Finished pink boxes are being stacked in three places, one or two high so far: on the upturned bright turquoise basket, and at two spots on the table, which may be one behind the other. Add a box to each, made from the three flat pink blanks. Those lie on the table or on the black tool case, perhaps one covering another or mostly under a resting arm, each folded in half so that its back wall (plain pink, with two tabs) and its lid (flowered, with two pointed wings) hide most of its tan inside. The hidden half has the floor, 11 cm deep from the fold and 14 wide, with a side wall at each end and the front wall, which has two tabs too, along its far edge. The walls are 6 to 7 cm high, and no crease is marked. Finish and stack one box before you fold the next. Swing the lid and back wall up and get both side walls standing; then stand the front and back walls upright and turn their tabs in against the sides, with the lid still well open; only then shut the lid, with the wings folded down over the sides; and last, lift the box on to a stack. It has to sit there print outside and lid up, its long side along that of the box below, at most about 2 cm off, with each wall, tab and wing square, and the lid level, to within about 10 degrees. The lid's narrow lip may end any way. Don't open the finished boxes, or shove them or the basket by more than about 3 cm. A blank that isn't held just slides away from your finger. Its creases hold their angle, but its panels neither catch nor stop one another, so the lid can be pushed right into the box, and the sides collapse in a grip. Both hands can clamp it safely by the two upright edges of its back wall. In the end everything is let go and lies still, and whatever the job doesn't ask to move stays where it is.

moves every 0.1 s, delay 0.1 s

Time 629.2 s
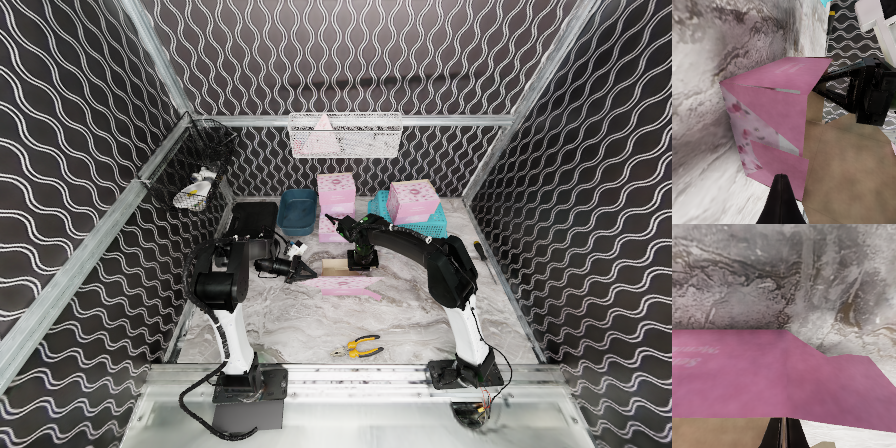C552 R522690344503600498600497500002 L481686338592538494538407498000

L497487502
L499487503
L499489502
L499490502
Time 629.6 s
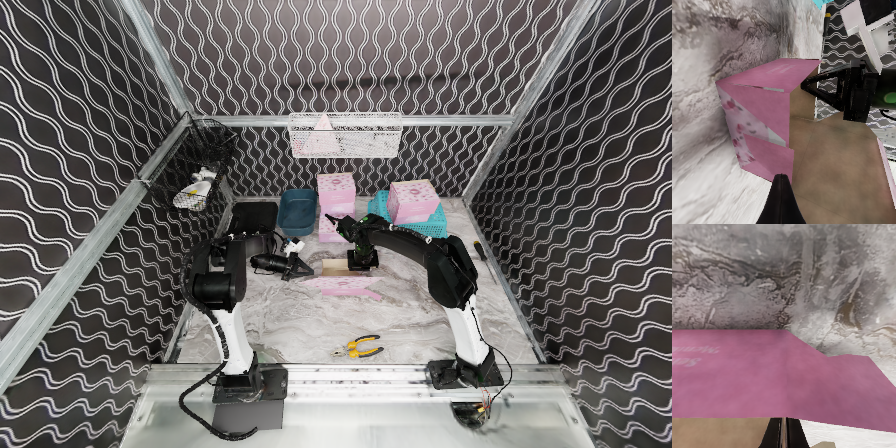C552 R522690344503600498600497500002 L481682338592537493537407498000

L498490503499500499500
L498489504
L498489504
L498489504
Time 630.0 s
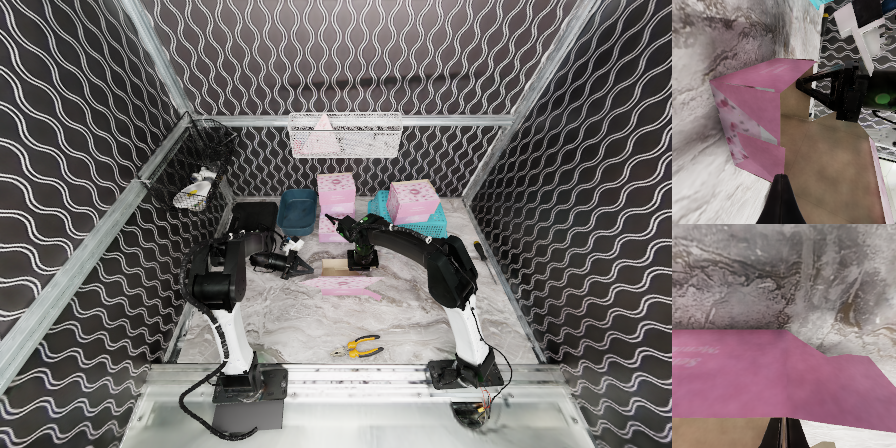C552 R522690344503600498600497500002 L481680339593537492537407499000

L499491503
L499494502
L499496502
L499496502
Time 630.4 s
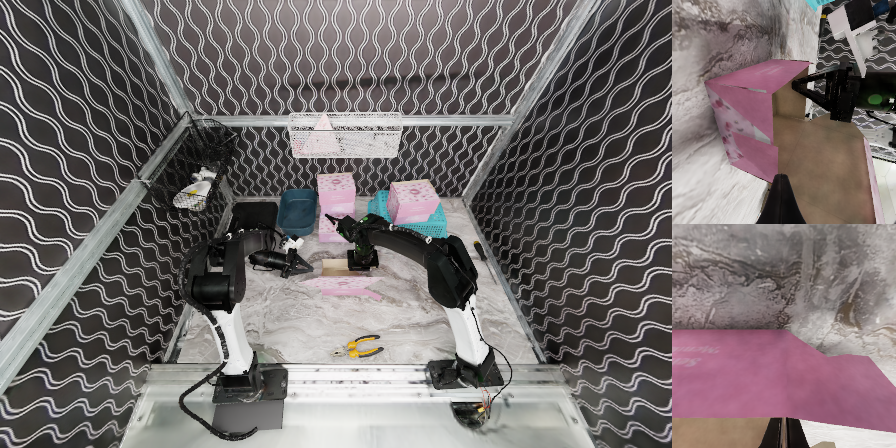C552 R522690344503600498600497500002 L480679339593537492537407500000

L499496502
L499497502
hold
hold
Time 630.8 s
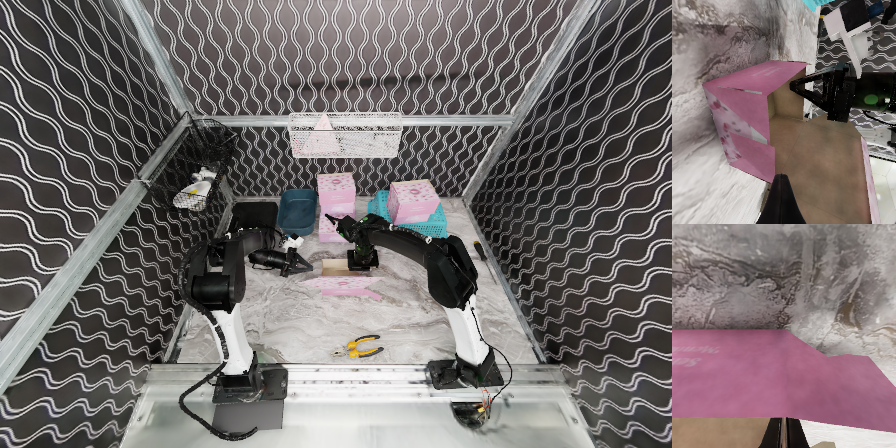C552 R522690344502600498600498500002 L480678340593537492537407499000

hold
hold
hold
R500500500500500500529 L503487503500498499500
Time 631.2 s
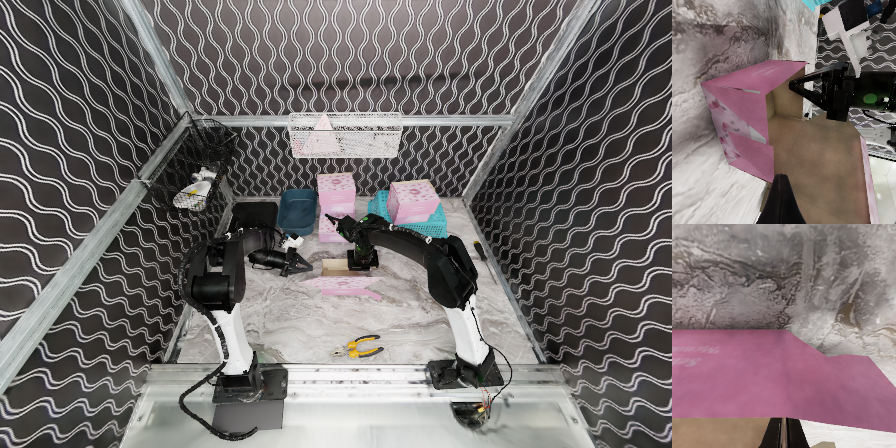C552 R522690344502600498600498500002 L480677340593537492537407499000

R500500500500500500529 L507472505500497497500
R500500500500500500520 L509461507500496496500
R501494500500500500505 L513464513500496505500
R503488500500500500505 L516474516498497514500
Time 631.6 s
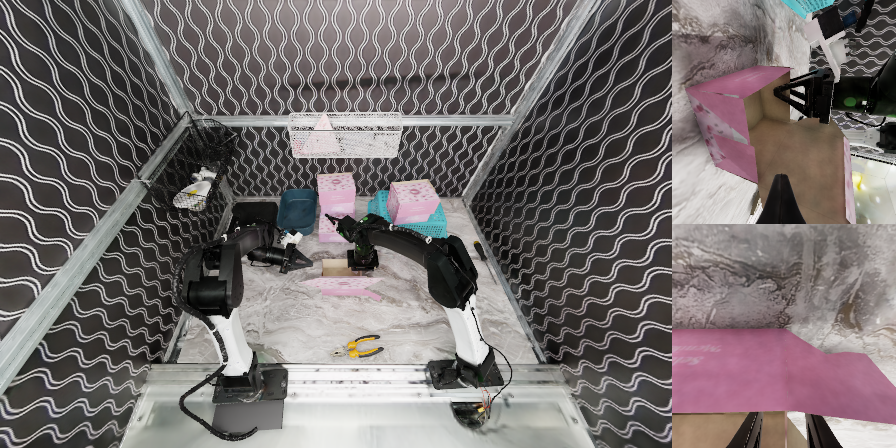C552 R522690344502600498600498500030 L481670342594535496535406498000

R505474501 L518483514497498520500
R509462501499500501500 L516489513497497523500
R511452502 L511493511497496523500
R512463499 L505498508497496518500
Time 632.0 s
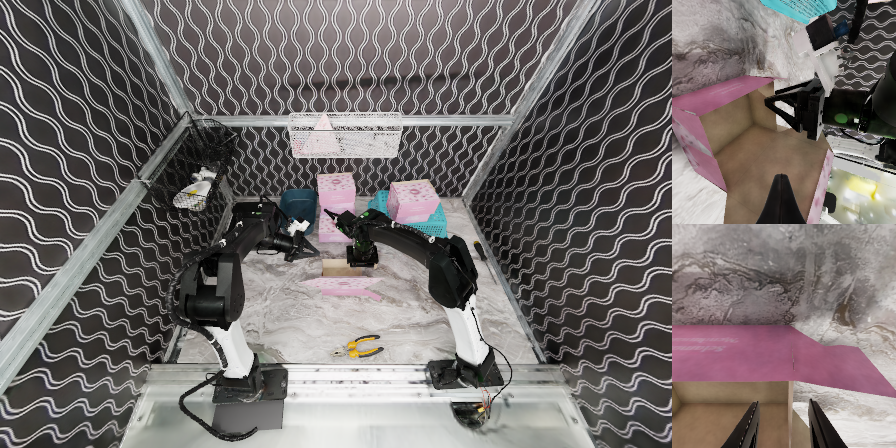C552 R521684345501600499600499501034 L487661345588547496547412497000

R505471504498500507500 L509504507497496521500
R498478509497500513500 L514509506497495525500
R501484517501496518489 L521509505498496530500
R506487523506492520489 L523509504499496532500
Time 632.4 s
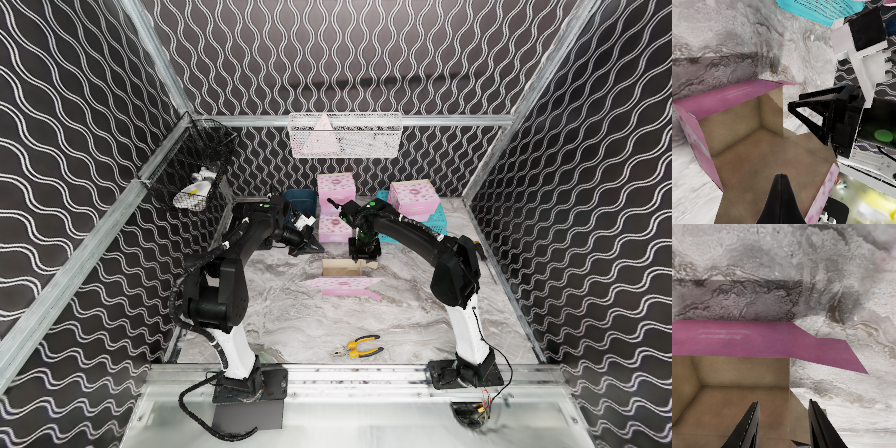C552 R521677348495600499600505501032 L492660347578562496562422499000

R513492520510489520482 L517513504499494533500
R513493517512487521488 L512520504499493534500
R510493517515485522482 L506533505498492535500
R507493519516484522488 L502543506497492535500
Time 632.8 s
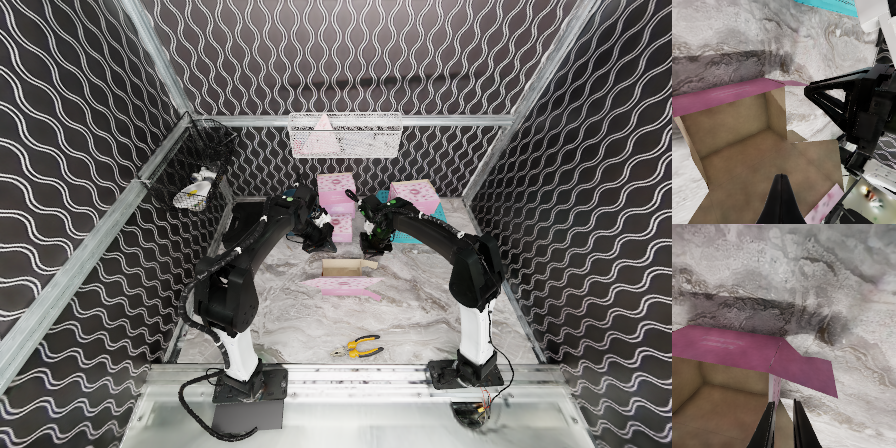C552 R528677353480598504598520508007 L501658345559580497580440495000

R504494520517484523500 L499548504497493536500
R500494520518484523500 L497547503499493536500
R498493517517486522500 L496549504500494533500
R495491515516487521500 L495553505501494530500
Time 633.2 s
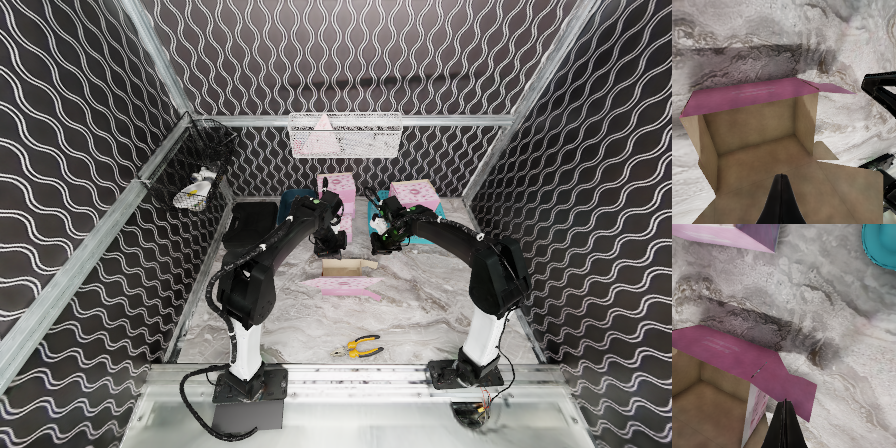C552 R533679357462592512591535522000 L505669344534594495594466497000

R495489514515488520500 L494556508502494527500
R496489513515488519500 L496557509503495521500
R498490512515488519500 L499556509504496515500
R498489509514489518500 L501550508504496511500
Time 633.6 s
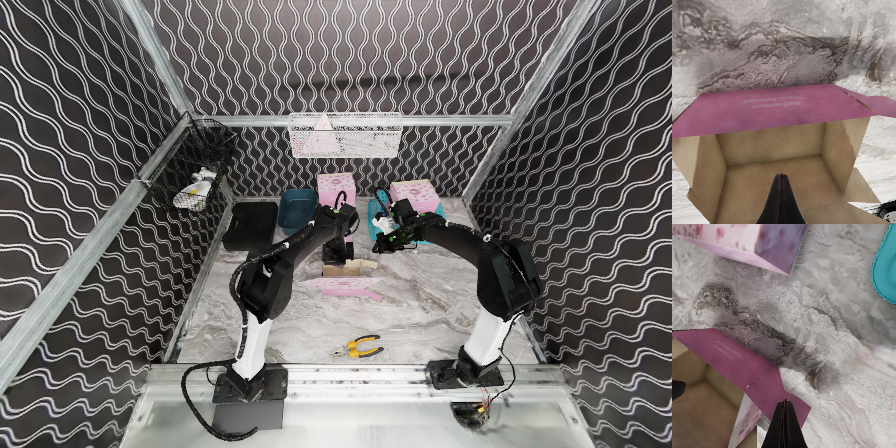C552 R534680360448584517583544534000 L506682343514599494599485498000

R496499508515487519500 L498549506504496508500
R494506507515486520500 L497546504504497507500
R493506505514488517500 L496538503504497506500
R495507502511490515500 L497530505504497505500
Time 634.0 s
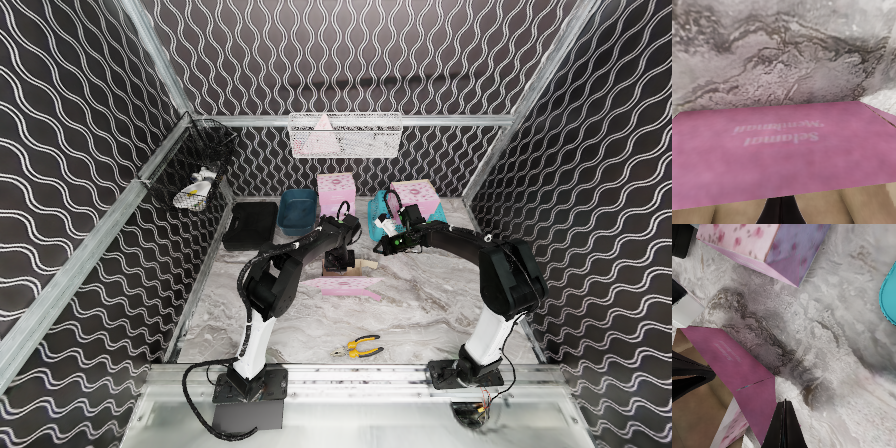C552 R535682362436574520573551546000 L506693342511599495599489499000

R496509500508492513500 L497525505504498505500
R498513496505494511500 L496523503503498505500
R500514495503495509500 L495522501502498506500
R500511495503496508500 L494521501502498506500
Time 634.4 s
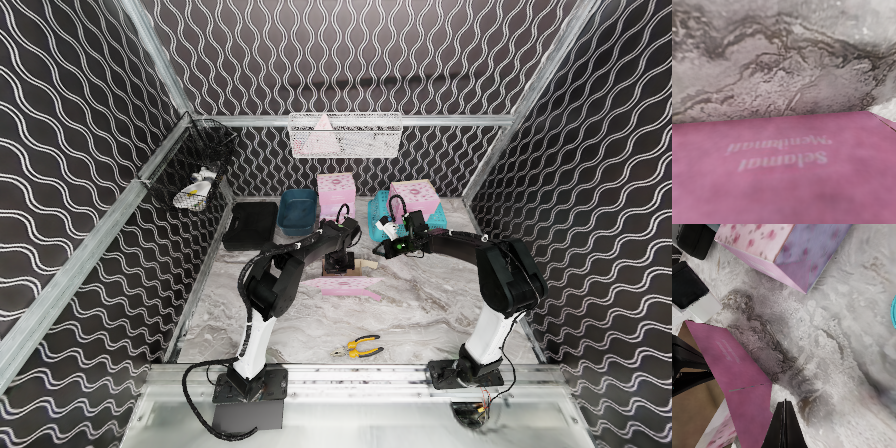C552 R535685362428566521565554553000 L506696343512599497599488499000

R499509496503496508500 L494520500502498506500
R500509496502496507500 L494521500501498506500
R501510495502497507500 L494520500501498506500
R501510494501497506500 L494519500502498506500
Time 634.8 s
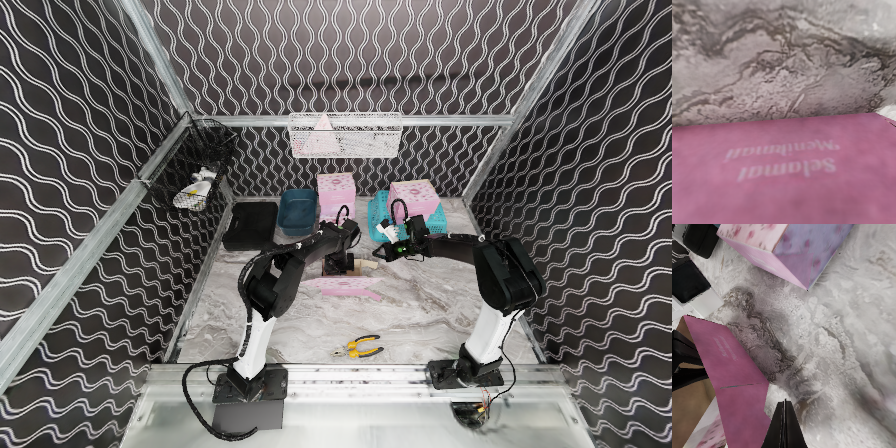C552 R535688362425563522562555555000 L506697342512599497599488499000

R501508494501497505500 L494519500502498506500
R500505496501497505500 L494518500501498506500
R500503496501498504500 L495516501502498506500
R501503496500498504500 L495515501502498506500
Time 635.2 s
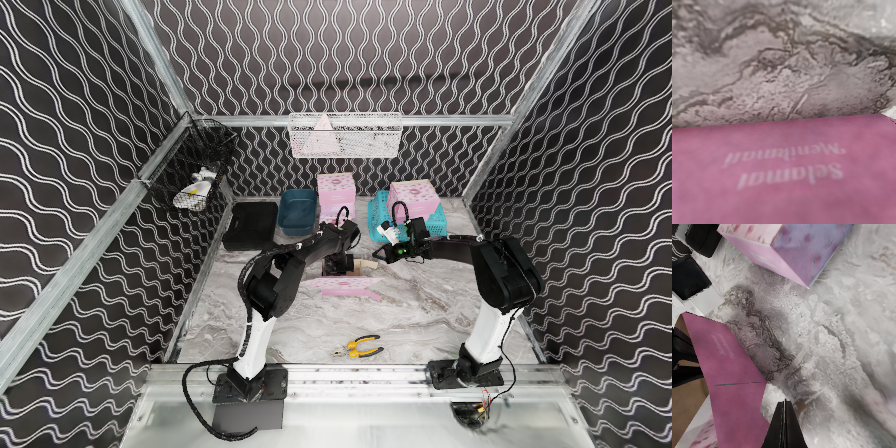C552 R535689361424561522561556557000 L506698342512599496599488499000

R501504495499498503500 L495515501502498506500
R501504495499498503500 L495514500501498506500
R501504495499498503500 L496511500500498504500
R500503496 L497506501
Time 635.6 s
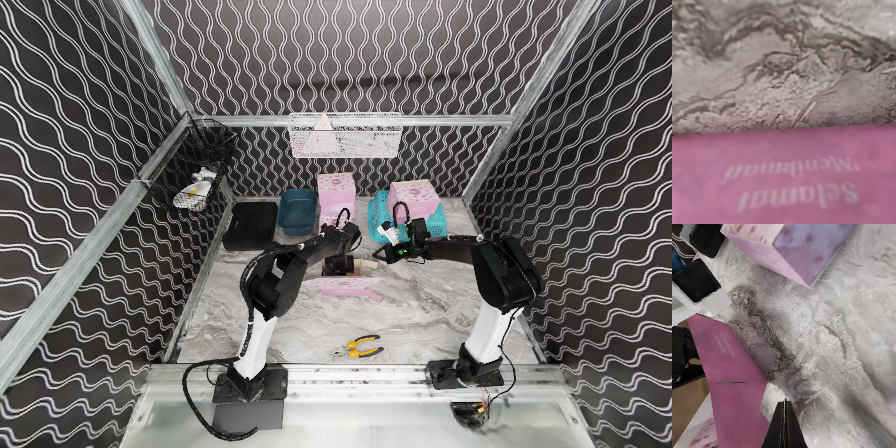C552 R535690361423560521559557557000 L505700342508600498600492500000

L497504500
L497504500
L497504500
L497504499
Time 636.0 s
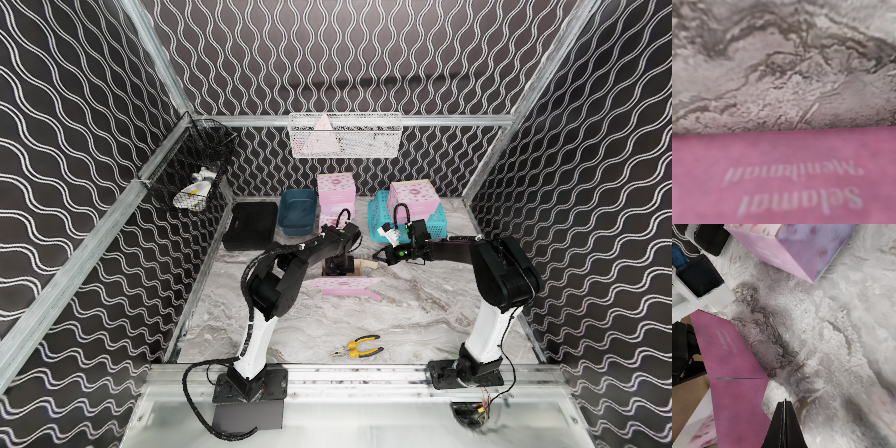C552 R535690360421558520557558558000 L505701342508600498600492501000

L497504499
R501500491497500503500 L499504500
R502500482493499507500 L501504500
R500499471487500509500 L501504500
R498495466484501510500 L500504501
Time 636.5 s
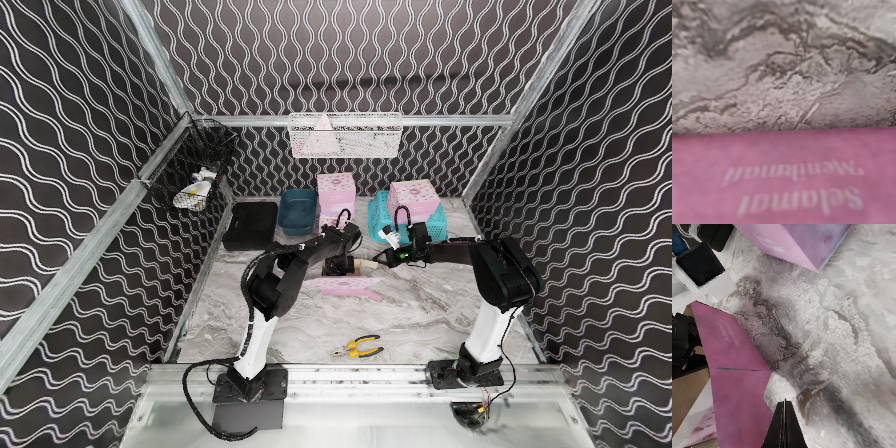C552 R536692356419557517555562556000 L505701342508600498600492501000

R487489468483503511500 L501504501
R479483473483504511500 L501504501
R470481481484505510500 L501504501
R464482486484506509500 L501504501
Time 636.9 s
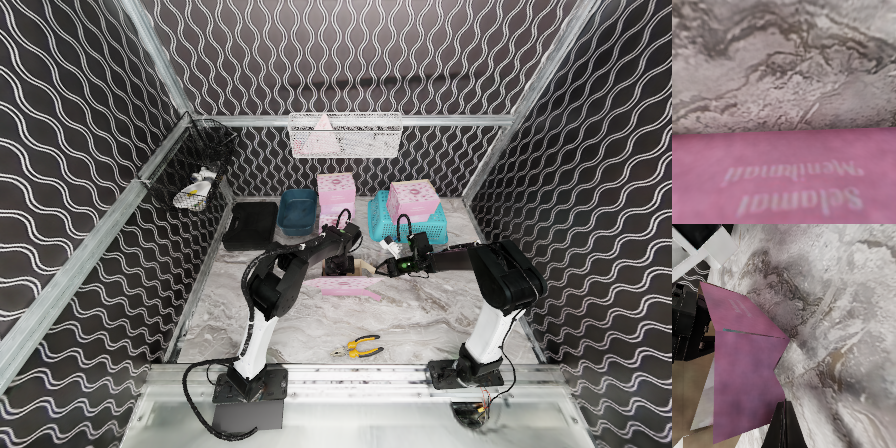C552 R534694346415552509551576541000 L505701342507600499600493502000

R469483491487506507500 L501504501
R475485496490507506500 L501504501
R484488499494506505500 L500504501
R490492500497504503500 L500504501
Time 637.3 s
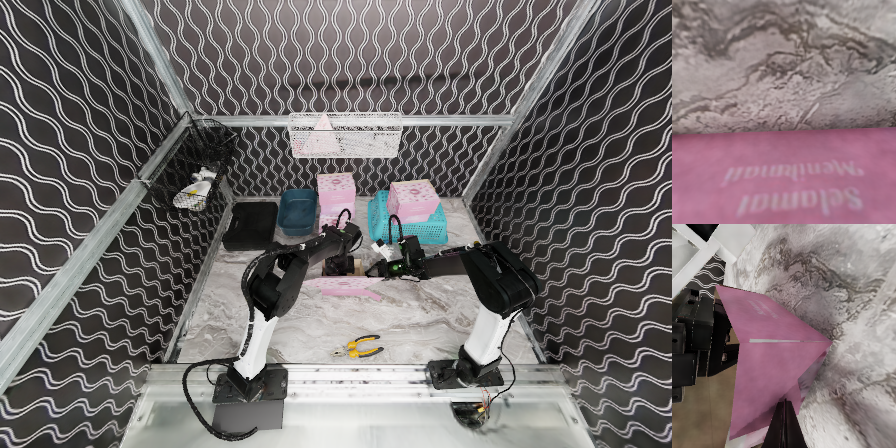C552 R525692342412548506547583529000 L505701342507600499600493502000

R508492498495506503500 L501504501
R524491497492507503500 L501504500
R538490493488509503500 L500504501
R529486498492507503500 L500504500
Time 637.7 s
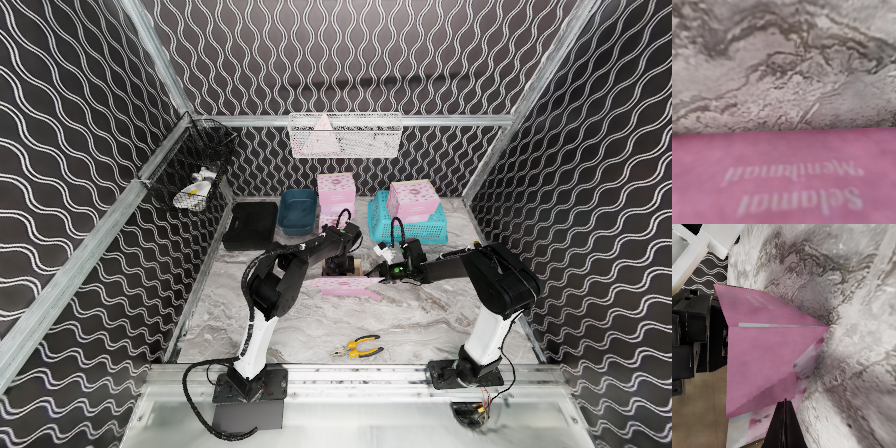C552 R528692340412546507547586521000 L505701342507600499600493502000

R526486489491505504500 L500504500
R526490479489503505500 L500504500
R533492471486504505500 L500504500
R525492479490503504500 L500504500
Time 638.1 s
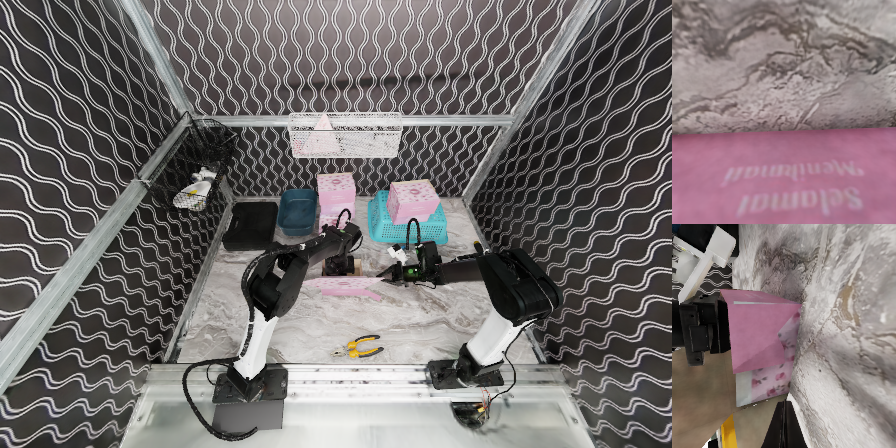C552 R538691338410544510544589508000 L505701342507600499600493502000

R516492473492502503500 L500504500
R510493464493502502500 L500504500
R511495458492503502500 L500504500
R504493458494503501500 L500504500
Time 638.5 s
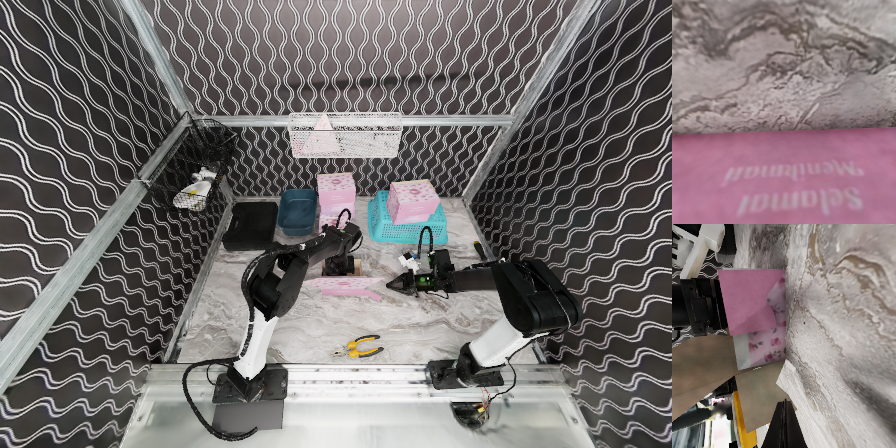C552 R545690328410542510542591499000 L505701342507600499600493502000

R496492461497502501500 L500504500
R492493466 L500504500
R478491483 L500504500
R468491500 L500504500
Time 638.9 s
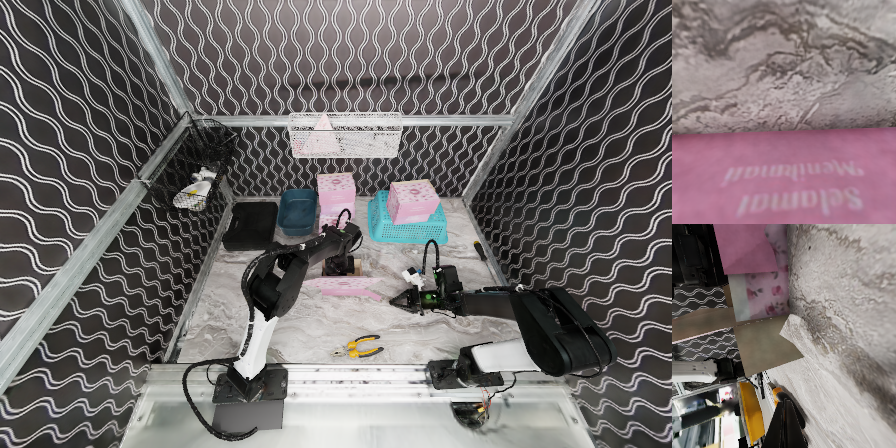C552 R544689314409540508540591495000 L505701342507600499600493502000

R469491509501504499500 L500504500
R481497519501506499500 L500504500
R492505526500507499500 L500504500
R497506534500504500500 L500504500
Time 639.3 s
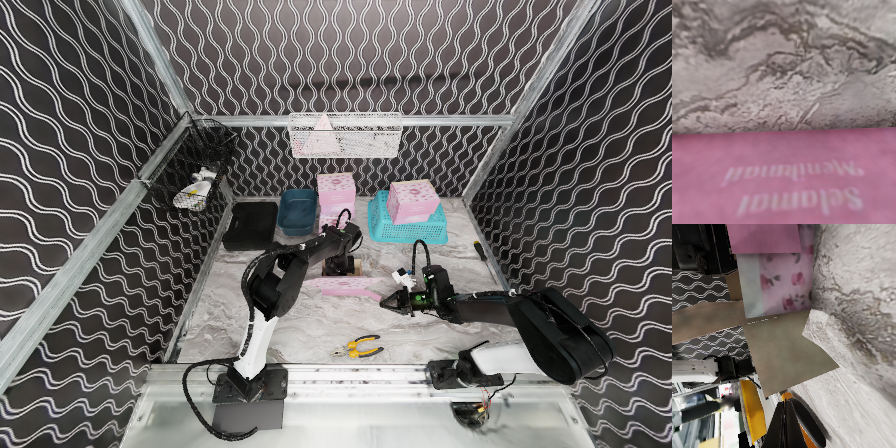C552 R536689314409541506541591494000 L505701342507600499600493502000

R498500542503501502500 L500504500
R496494547506497503500 L500504500
R494494543506492502500 L500504500
R488495535503489501500 L500504500
